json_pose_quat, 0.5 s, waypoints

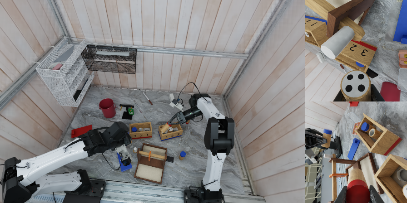R 336 -116 174, -26 85 -45, 54 -26 -80, 29. L 211 107 173, 50 -28 -82, -28 85 -46, 32. Camera -106 -41 880, 64 4 -77, 9 -100 2
{"right": {"position": [0.336, -0.116, 0.174], "rotation": [0.521, -0.793, -0.315, -0.040], "gripper": 0.029}, "left": {"position": [0.211, 0.107, 0.173], "rotation": [0.225, -0.196, 0.934, -0.197], "gripper": 0.032}}

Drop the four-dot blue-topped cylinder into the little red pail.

{"right": {"position": [0.390, -0.077, 0.224], "rotation": [0.304, -0.847, -0.423, -0.105], "gripper": 0.019}, "left": {"position": [0.260, 0.144, 0.188], "rotation": [0.190, -0.471, 0.831, -0.226], "gripper": 0.020}}
